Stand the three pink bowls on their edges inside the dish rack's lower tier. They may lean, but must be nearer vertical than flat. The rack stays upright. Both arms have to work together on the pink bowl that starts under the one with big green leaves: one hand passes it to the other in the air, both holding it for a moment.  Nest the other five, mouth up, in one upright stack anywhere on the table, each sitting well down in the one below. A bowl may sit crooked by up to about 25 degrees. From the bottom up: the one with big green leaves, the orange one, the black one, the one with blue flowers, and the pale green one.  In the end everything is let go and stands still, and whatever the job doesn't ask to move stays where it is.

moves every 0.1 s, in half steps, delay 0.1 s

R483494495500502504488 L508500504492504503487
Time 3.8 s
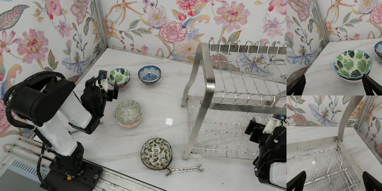C550 R618652345547529583588491454094 L456644399501510599597524496094

R467490491500502506488 L514500508486506507487
R443482483500504513474 L524500513474512512473
R429480475502508516480 L532498518469516514480
R451490476499510515489 L528510513469514515489
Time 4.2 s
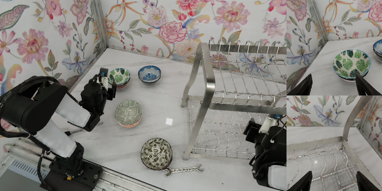C550 R609648344543529586590495457063 L458641401504515599596525492063

R456504467496512518479 L529530509462516518484
R454512462492514520480 L528538507455518523484
R460510466494512517489 L524524506464516518492
R453506464495510517494 L526510507468516516492
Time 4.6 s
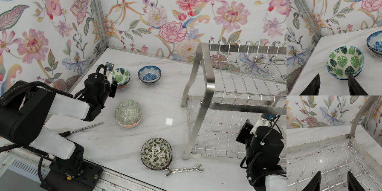C550 R598646341540531586590502457043 L462643403510531594593530480047

R454514457494512517494 L527514505464516518492
R462512461495510515500 L522512502469514515495
R458512456493510515500 L525508504468516516500
R458518449491510516500 L527516503462518518500
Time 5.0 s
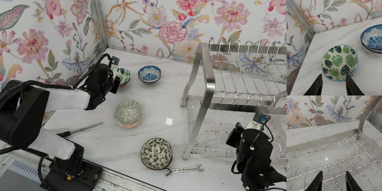C550 R590646337538535586590509457038 L466643405513544589590533471039

R466514459492508512500 L522514502468516516500
R465510457493508511500 L525516504464516518500
R462508454493508511500 L525522497458518520500
R449498448493504511500 L531520503454520521500
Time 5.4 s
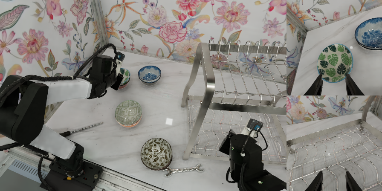C550 R580649330533542585591512459038 L470644408515558580585534459039

R448488451494504513500 L533514503454522521500
R457486452493506509500 L531518497451522522500
R460488449492506507500 L529522492449524523500
R460496444488502502500 L519522482460518519500
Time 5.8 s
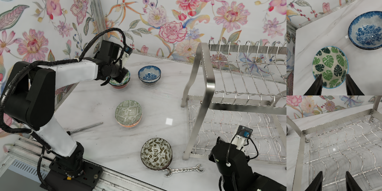C550 R568648323523547585592518465038 L475643413516573567578532446039

R460500442485500499500 L509522473471512513500
R460504442483498495500 L502520470480508509500
R459506441483498494500 L501512480487506505500
R483500459489504493500 L503502490492504503500
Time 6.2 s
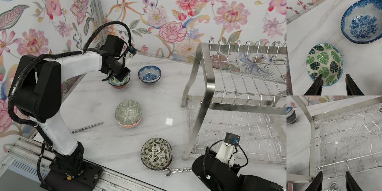C550 R555650313515557581595513473038 L476646410515580558574529440039

R479492465492506495500 L504498494496504501500
R469486467493506492500 L505498496
R441472473499506496500 L504498499
R432468484504510499500
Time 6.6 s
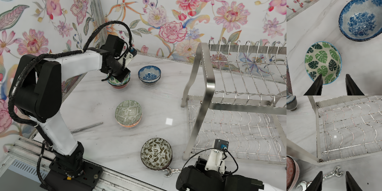C550 R545651308515563576596509474038 L476646409515581556573529438039

R455468493506514500500
R455464504512516504500
R453462511514516503500
R448464515516516503500
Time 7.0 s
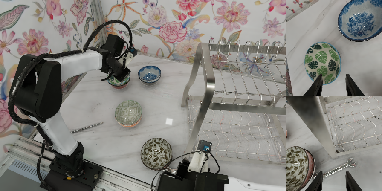C550 R536649308517563576594512469038 L476645409516581556573529438039

R468468512515512501500
R479470512516510498500
R483472511516508496500
R477474513516508496500
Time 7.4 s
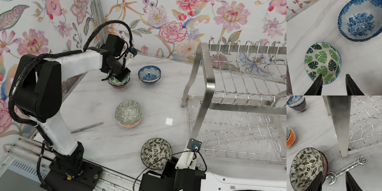C550 R529648309519562577592517464038 L476645409516581556573529438039

R479474512516506496500
R487474511516506496500
R491476510513504495500
R491476510513504495500
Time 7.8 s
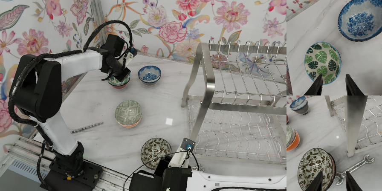C550 R525647310520560578590520462038 L476645409516581556573529438039

R490476508513504495500
R490476508512504493500
R494476507512502493500
R500478506512502491500
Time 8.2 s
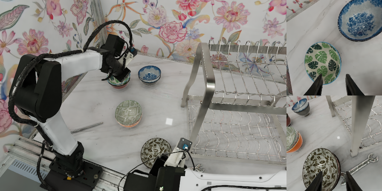C550 R522647311520559578589523460038 L476645409516581556573529438039

R506478504511500490500
R506480504509500490500
R506480504509500490500
R506480504509500490500
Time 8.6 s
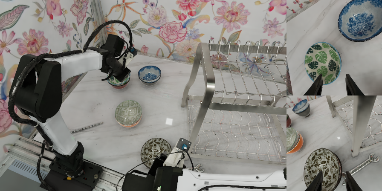C550 R522646311521558579589523460038 L476645409516581557573529438039

R506482504507500491500
R505488502506500493500
R505494502
hold
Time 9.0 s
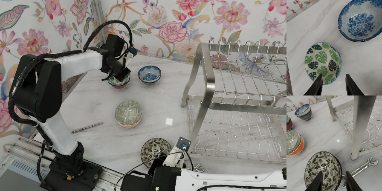C550 R523644312522554581590521461038 L476645409516581557573529438039

hold
hold
hold
R502522512497494492500 L505524507
R506540528495490487500 L509544514504500500500
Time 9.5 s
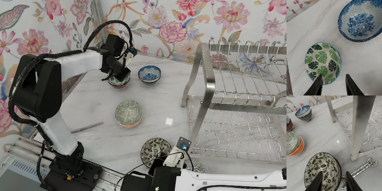C550 R523644312522554581590521461038 L477645410516581557573529438039

R510566539493486481500 L512570521506500500500
R509580548492484479500 L512586521506500500500
R499562537495484487500 L511560519508500499500
R486550524496486495500 L507538519510500498500
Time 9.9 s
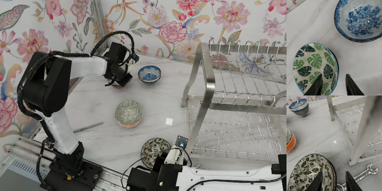C550 R526654317525554581593509465038 L478659412516581556573529438039

R480542516498490501500 L505524519510498498500
R484538510499494503500 L502518516508498499500
R494534507 L496522508
R497518503497498503462 L494514500501498502461
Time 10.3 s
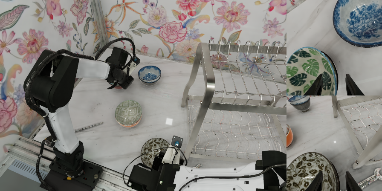C550 R524659319522553581595508469038 L479661414517579559573530439039

R499508503497498503462 L495504498501498502461
R501506502497498503484 L495502498501498502484
R501506502497498503493 L495508491
R500506500496498501493 L495508491
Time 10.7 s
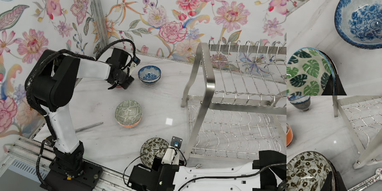C550 R524659319522553582595508469007 L479661415516578561573532440005

R500506500496498501493 L495508491
R497480499 L493480492
R496454500 L492454490
R489410498 L490410489
R484370497500498506493 L490368491
R487390500501500508493 L496374500505500496496
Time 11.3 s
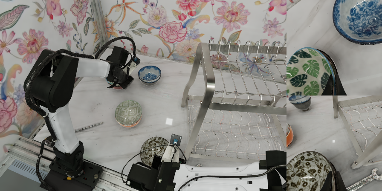C550 R522648320522554581595508469007 L478655413515582556572530437005

R499432496 L498396505511500494496
R508476493 L495438504509500497496
R506492493 L494464502506498498496
R499490496 L496462508508498497496
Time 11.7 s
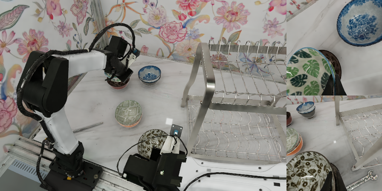C550 R523643319523555581595506469007 L478649412516582555572529437005

R496490500503500508493 L499458513511498496496
R494490500503500508493 L499456515513498495496
R494490500503500508493 L500458517513498495496
R494490500503500508493 L501464515511498496496
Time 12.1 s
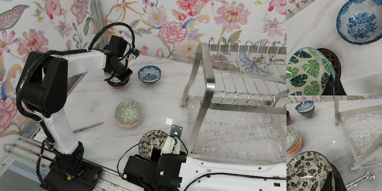C550 R523643319523555581595505470007 L478647412516581557572529438005

R496492501503500508493 L500480511508500497496
R496494501 L500494506
L499504503
L500506500
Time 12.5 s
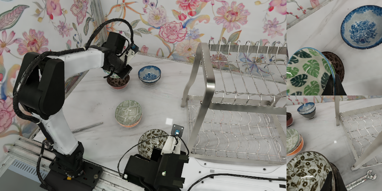C550 R523642319521555581595508470007 L478644414517579560573530439005

L502506499
L500506500
L499506498
L499508498
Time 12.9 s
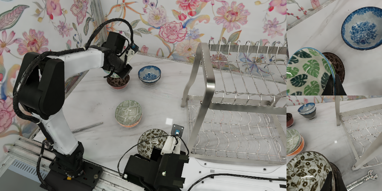C550 R522642319521554581595509470007 L478643414517578560573531439005

L499508498
L501508497
L499508498
R508492493497494492493 L490494478498506507496
R513484484493486488493 L478482459496512512496
R523474475491476482493 L463480435497516514496
R531472467487470477493 L453480417495518517496
R534478466487470475493 L451490414495518517496
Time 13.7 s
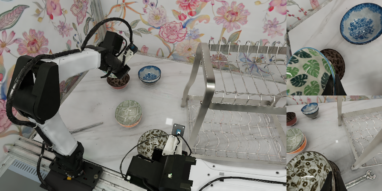C550 R524637316515555582597507477007 L474639408517578560568535436005

R534486466485468469493 L454512415494516517496
R536494465484466468493 L454532417493516515496
R536498465484468468493 L456542422492512514496
R541500466482466468493 L459552430493510511496
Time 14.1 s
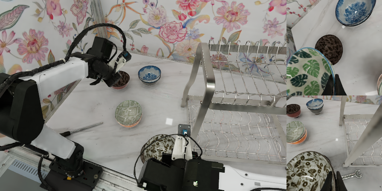C550 R528634312509559580600497491007 L467641396515579559562539432005

R544502464481464466493 L465558438496510508496
R542506470483468470493 L472554453500508504496
R548508469481466466493 L477560466503508501496
R553510470481464465493 L482562479506506498496
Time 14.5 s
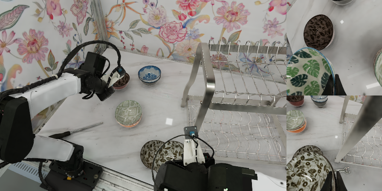C550 R535632307503564577599486508007 L460652386514581557558540429005

R548514474484470468493 L490550489506506498496
R560514478484470463493 L493552494505506496496
R572516482484468457493 L497550499509506495496
R590516490486472450493 L498550501507504495496
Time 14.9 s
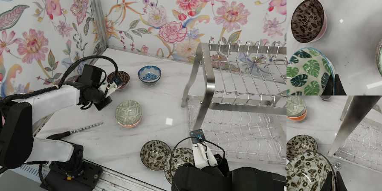C550 R543631304501567574595476521007 L457660383515580558558541429005

R597512496487474447493 L503546501503504497496
R568512499490480457493 L507524508503504497496
R565512502492484454493 L508514510503504497496
R569508509494486453493 L506514504
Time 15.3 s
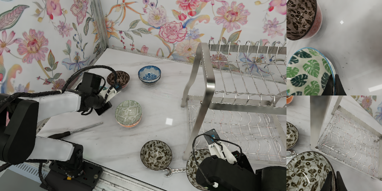C550 R555630305507568573588461528007 L457664384516579559557542429005

R557510509494490462493 L504516499
R565504514499494456493 L502520493
R566498518502494452493 L502518493
R577492529506498447493 L502516493496502500534
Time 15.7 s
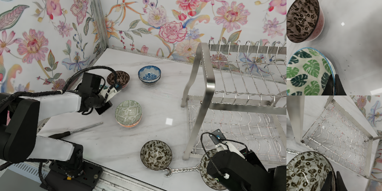C550 R565631306517566573579447530007 L457664384516578561557543430005

R581486536511502443493 L504516492496502500534
R568476541515502443493 L503518490494502500523
R560472546518504444493 L501524485490500502500
R554468548520506446493 L497502475490500502500
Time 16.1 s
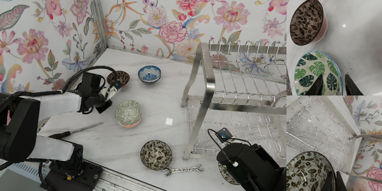C550 R577630311536557574565428524007 L458664386517576562557544431038

R550464550523508447493 L495476470490500502500
R544462545523510451493 L508452476486496492500
R539460543522512456493 L521434488480490482500
R535462538522514460493 L531446514474484471500
